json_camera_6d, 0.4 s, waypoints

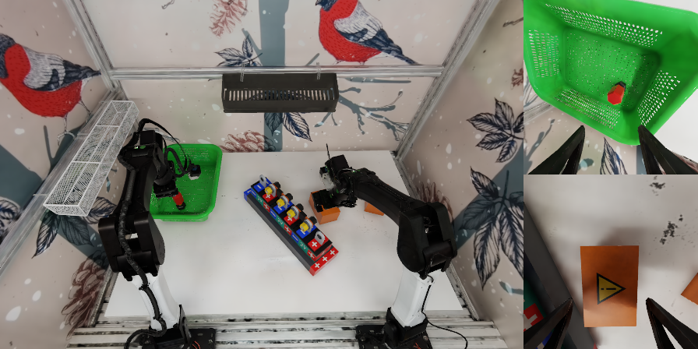R 244 106 961, -8 37 93, 96 -21 17, 90. L -312 38 901, -4 35 94, 26 91 -33, 66. Camera 887, 0 -64 -77
{"right": {"position": [0.244, 0.106, 0.961], "rotation": [-0.259, -0.905, 0.337, 0.963, -0.212, 0.168], "gripper": 0.090}, "left": {"position": [-0.312, 0.038, 0.901], "rotation": [0.965, -0.230, 0.123, 0.258, 0.908, -0.330], "gripper": 0.066}}

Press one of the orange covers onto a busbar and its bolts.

{"right": {"position": [0.240, 0.116, 0.998], "rotation": [-0.244, -0.913, 0.326, 0.965, -0.196, 0.172], "gripper": 0.090}, "left": {"position": [-0.312, 0.037, 0.899], "rotation": [0.965, -0.230, 0.122, 0.258, 0.908, -0.329], "gripper": 0.066}}
